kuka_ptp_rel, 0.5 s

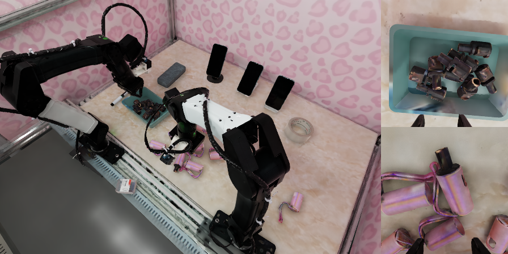R joints 65 100 76 -64 0 -110, 140 -14 82, 1 2 -100, 10 100 2, 42. L joints -6 66 53 -63 0 -1, 225 282 125, 24 -3 -97, -9 -100 1, 29. Camera -169 -224 733, 49 31 -81, 53 -84 0

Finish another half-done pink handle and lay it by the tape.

R: PTP_REL {A1 1.28, A2 2.82, A3 3.29, A4 -0.42, A5 -0.15, A6 -3.00}
R: GRIP(41.6)
L: GRIP(28.8)
